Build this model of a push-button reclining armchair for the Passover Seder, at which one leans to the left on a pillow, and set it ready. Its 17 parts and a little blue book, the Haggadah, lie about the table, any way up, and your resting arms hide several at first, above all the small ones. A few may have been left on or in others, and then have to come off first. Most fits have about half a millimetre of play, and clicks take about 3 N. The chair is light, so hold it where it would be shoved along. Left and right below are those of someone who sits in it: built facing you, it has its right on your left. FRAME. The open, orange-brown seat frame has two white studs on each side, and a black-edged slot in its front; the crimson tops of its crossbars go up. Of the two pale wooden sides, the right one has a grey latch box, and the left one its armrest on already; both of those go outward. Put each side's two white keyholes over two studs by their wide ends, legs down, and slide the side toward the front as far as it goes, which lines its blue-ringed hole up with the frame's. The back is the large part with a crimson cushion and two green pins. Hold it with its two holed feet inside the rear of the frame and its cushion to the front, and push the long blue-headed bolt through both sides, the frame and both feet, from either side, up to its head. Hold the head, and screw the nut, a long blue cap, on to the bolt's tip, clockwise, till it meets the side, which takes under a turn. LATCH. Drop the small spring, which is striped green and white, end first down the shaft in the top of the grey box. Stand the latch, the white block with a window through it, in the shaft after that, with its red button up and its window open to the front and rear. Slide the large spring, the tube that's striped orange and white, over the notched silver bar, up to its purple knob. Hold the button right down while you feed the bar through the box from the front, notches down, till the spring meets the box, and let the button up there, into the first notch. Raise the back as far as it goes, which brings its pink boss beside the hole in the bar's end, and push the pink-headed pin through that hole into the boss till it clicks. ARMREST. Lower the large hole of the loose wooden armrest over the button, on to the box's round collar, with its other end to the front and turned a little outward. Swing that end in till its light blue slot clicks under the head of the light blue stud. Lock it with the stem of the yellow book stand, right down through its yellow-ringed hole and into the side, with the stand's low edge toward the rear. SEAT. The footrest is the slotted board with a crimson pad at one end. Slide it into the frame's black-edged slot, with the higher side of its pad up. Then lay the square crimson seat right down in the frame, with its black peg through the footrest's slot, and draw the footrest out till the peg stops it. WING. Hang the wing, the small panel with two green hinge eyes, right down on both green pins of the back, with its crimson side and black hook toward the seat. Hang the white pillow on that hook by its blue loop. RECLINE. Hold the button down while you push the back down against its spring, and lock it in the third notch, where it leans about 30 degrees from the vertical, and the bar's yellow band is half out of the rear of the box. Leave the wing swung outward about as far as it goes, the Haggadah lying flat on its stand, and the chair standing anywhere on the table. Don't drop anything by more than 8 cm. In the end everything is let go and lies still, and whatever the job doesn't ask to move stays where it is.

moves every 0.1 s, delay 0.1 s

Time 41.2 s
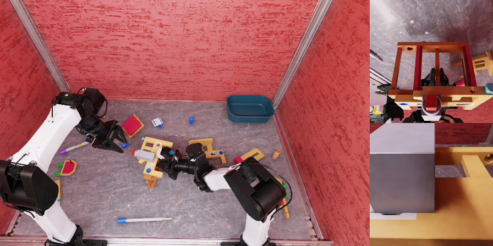C551 R474690353406523525523490597008 L449664353556583497522489597031

R501507500 L504497496
R501506500 L502498497
R500505501
R500504501
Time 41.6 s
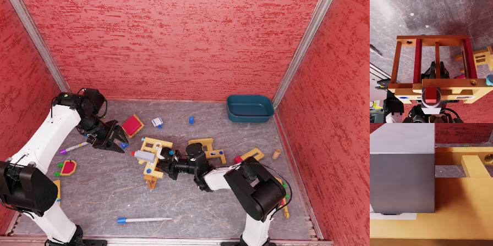C551 R474691353406524524522491597008 L450663352558581497521489597031

R500502501
hold
hold
hold
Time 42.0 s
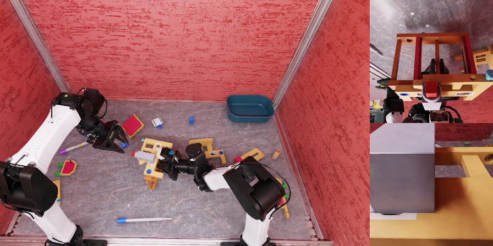C551 R474692353406525524522491597008 L451663352558581496521489597031

L504509500499500500500
L508515500499499499500
L509514500
L509511504
L508507506503499498500
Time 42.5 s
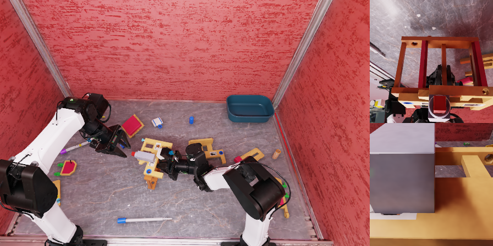C551 R474692353406525524522491597008 L452668350558581493521493597031

L508507505503499499500
L508507505
L506505505
L505504505
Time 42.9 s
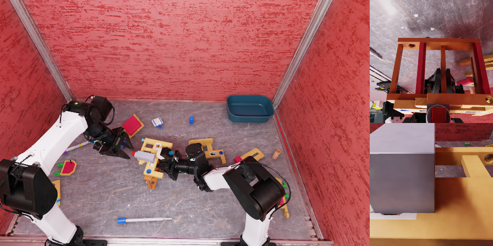C551 R474692353406525524522491597008 L455671350559581494521492597031

L505505504
L506505504
L504504504
L502501505
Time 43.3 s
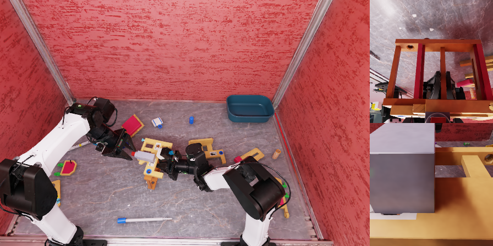C551 R474692353406525524522491597008 L456673350559581494521492597031

L500500504
L500500503
L500500503
L500500503
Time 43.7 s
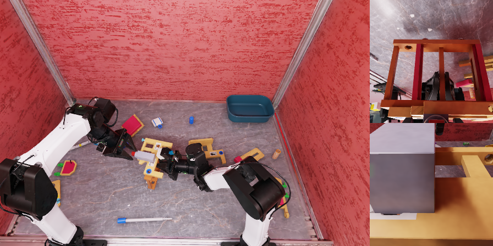C551 R474692353406525524522491597008 L457673351559581495521491597031

L500499502
hold
L500499501501500500476
L500500501501500500476
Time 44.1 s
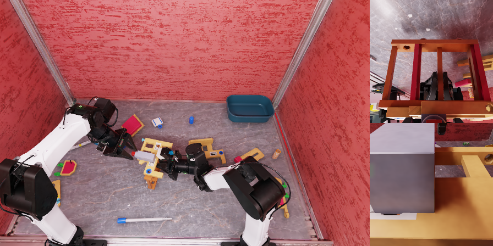C551 R474692353406525524522491597008 L457673351559580496520490597024

L500500500500500500489
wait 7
L495500501
L490500502
L486500502
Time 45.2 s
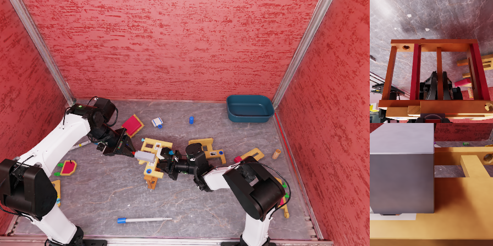C551 R474692353406525524523491597008 L457673351559580496520489597011

L483500503
L481500504
L480500504
L481500505
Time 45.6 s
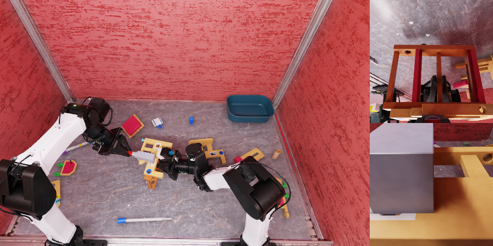C551 R474692353406525524522491597008 L452673352559581497519489598011

L483502504
L486503504
L491503503
L492502504
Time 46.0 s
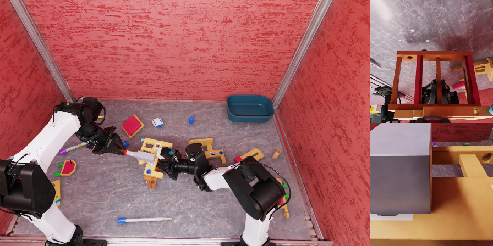C551 R474691353406524524523491597008 L447673353559581498519489597011

L492502504
L489503504
L488503505
L491503504
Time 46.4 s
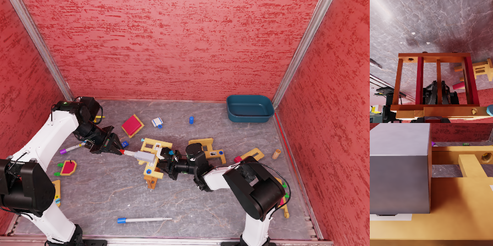C551 R474691353406524524523491597008 L445672353559581498520489597011

L494503504
L497503503
L497503503
L498503504
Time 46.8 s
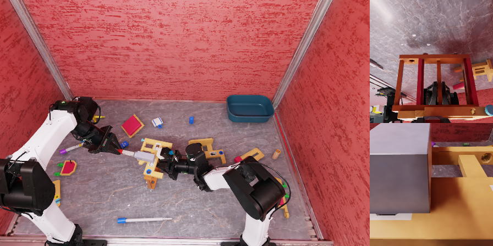C551 R474691353406524524523491597008 L443672353559581497520488597011

L498503504
L498503503
L499501501
hold
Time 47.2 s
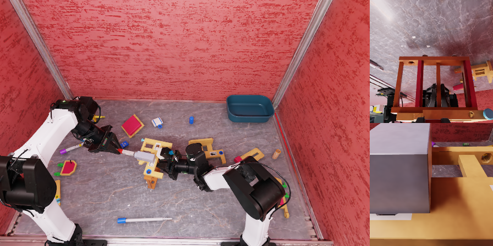C551 R474691353406524524523491597008 L443673354559581496521490597011

hold
hold
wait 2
R502499499500502501493 L493502501
R503498499500504503493 L485503502
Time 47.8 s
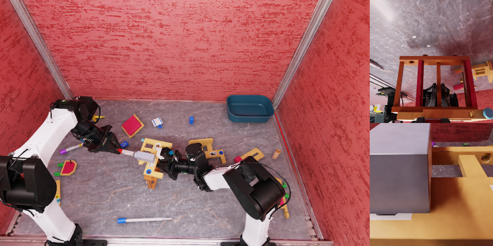C551 R474691353406524524523491597008 L443673354559580496521490597011

R505495499501507505493 L480514497501503504490
R507492499502509507493 L480523492502507507490
R509489501502510509493 L481535484501511510490
R508484501503510511493 L479541482502513512490
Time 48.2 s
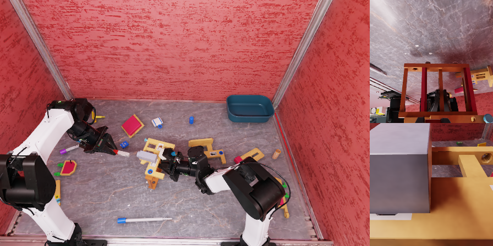C551 R476692353407523530529492595008 L438677354558581494523490597011

R506482501504509511493 L479537486503512512490
R505482501504508510493 L478536487504513512490
R504484500503507509493 L477537487504514512490
R505486500503506509493 L475540484503515512490
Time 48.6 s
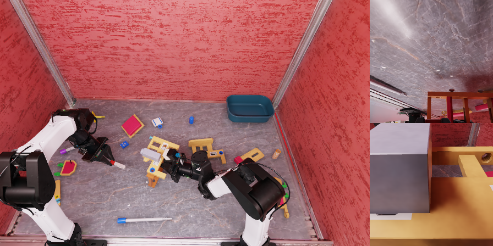C551 R478690354409515538537493593008 L433688349550586487535493594011

R504488499502505508493 L475541484503515512490
R504490499502505507493 L477538486503515511490
R503493499501504506493 L479534488502514510490
R502496498501503504493 L484524493502510508490
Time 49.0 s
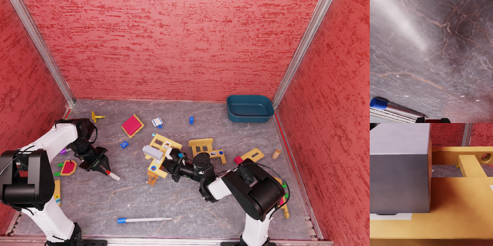C551 R479687354409510541541494591008 L428698344542589483546496589011

R501498498501502503493 L488522495501507506490
R501501497 L490521496501505505490
R501502497 L492522495500503505490
R501503496 L492521495500503504490
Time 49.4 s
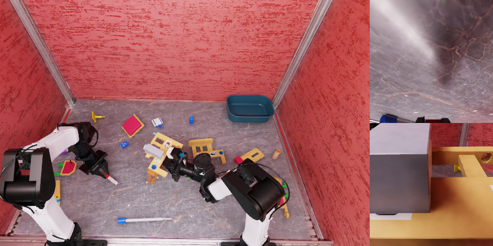C551 R480685354410506543543494590008 L425705343537591481553496585011

R500504497 L493517496500502504490
R500504499 L494516497500502504490
R500503500 L495515497500501504490
R501503501 L495516496499501503490
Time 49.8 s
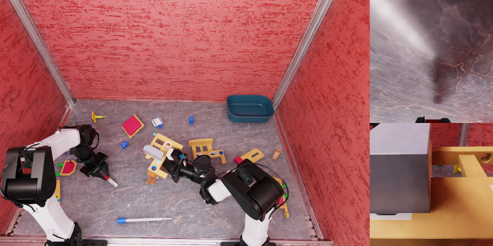C551 R480685354410505544543494590008 L424708343536591482554496584011

L496515495499501503490
L496512495499501503490
L496509495499501503490
L496507495499501503490
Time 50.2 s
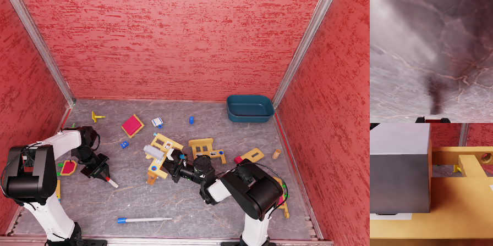C551 R480686354410505544543494590008 L424711343536592482555496584011

L496507495499501503490
L496507494499501503490
L496506494498501503490
L496505495
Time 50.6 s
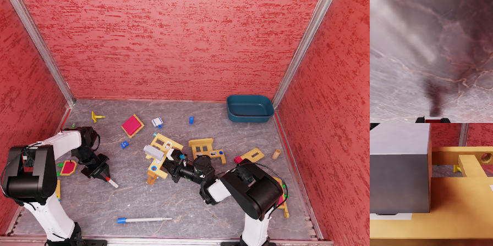C551 R480686354410505544543494590008 L424712343535592482555496584011

L497503498
L498501498
hold
hold
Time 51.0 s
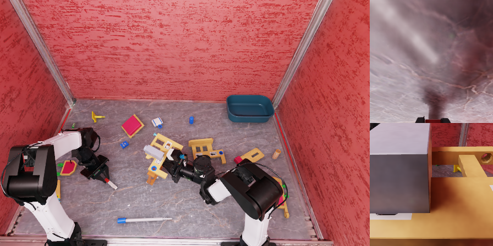C551 R480686354410506544543494590008 L423713342533592480555498583011

L501500500500499500518
L500500500500499500518
L500500500500499500515
hold
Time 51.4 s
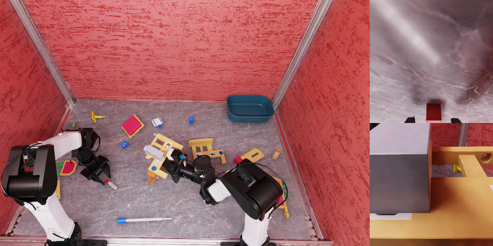C551 R480686354410506544543494590008 L423713342533592480555498583027

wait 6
R498502498497500500493 L498492501
R496503497495499501493 L495485503
R493506495492498502493 L496472505500499498500
R489508492489497503493 L498462508500499497500
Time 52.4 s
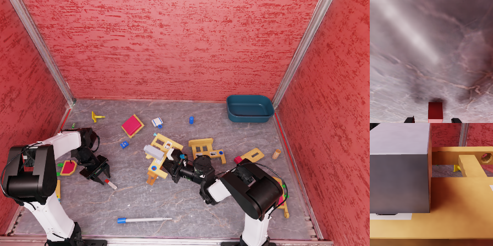C551 R480686354410506544544496590008 L422712342534592480554498584028

R487508491488497504493 L515462506496498493500
R486504491488497506493 L531466501493496489500
R488499494491498506493 L536474496491496488500
R489494496493498507493 L543478495488494487508
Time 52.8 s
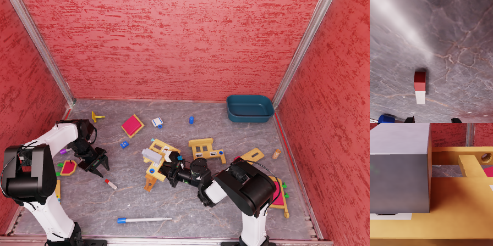C551 R477692350409511540541509591008 L425702346538590480551497586028

R489490497494498507493 L546479497486492486508
R489489498496498507493 L545480499486492486500
R489489498497498506493 L546477498485491486500
R489489499498499506493 L547475498483490486500
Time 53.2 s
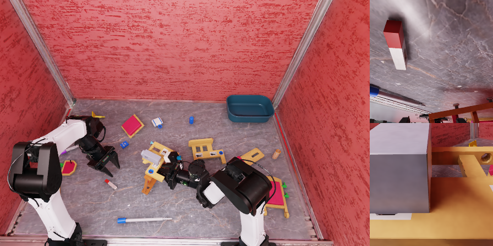C551 R475694349408512538540519590008 L436698345549583473546501589036

R490488499499499506493 L542477498484491487500
R492488500500499505493 L541478497484491488500
R493487501501499505493 L537480496484492489500
R494486502503499504493 L534480497485493491500
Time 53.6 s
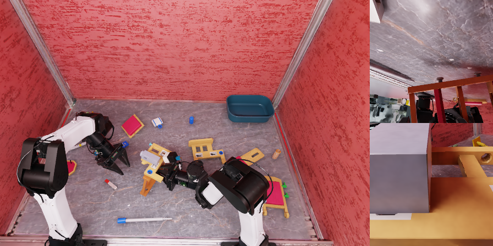C551 R474695348408512537539523589008 L447693345559574467540509591036

R494486503503499504493 L531484497487494492500
R494486503503500504493 L527488496489495493500
R495488502503500504493 L524490495490496494500
R497492500502500502493 L520492496491497495500
